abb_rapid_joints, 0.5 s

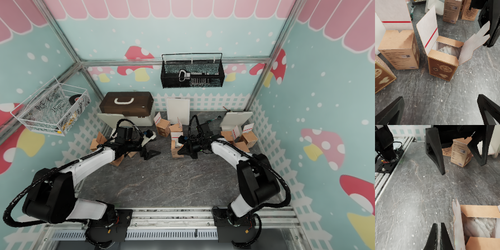R joints 22 95 61 -27 -55 -54, 282 -36 142, -7 86 -50, 100 6 -4, 3. L joints -14 86 50 -11 45 35, 329 105 135, 30 -79 -53, -92 -38 4, 93. Camera -55 -76 795, 63 0 -77, 0 -100 0
T_ROB_R: MoveAbsJ [21.8,95.4,61.4,-26.5,-55.4,-53.5], vmax, fine, tool0;
T_ROB_R: g_MoveTo 2.5;
T_ROB_L: MoveAbsJ [-13.7,86.1,50.0,-11.0,45.0,34.8], vmax, fine, tool0;
T_ROB_L: g_MoveTo 93.4;

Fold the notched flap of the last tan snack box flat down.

T_ROB_R: MoveAbsJ [19.4,110.0,77.8,-27.6,-55.0,-55.4], vmax, fine, tool0;
T_ROB_R: g_MoveTo 2.9;
T_ROB_L: MoveAbsJ [-17.2,70.0,38.3,-1.7,26.7,17.1], vmax, fine, tool0;
T_ROB_L: g_MoveTo 93.5;
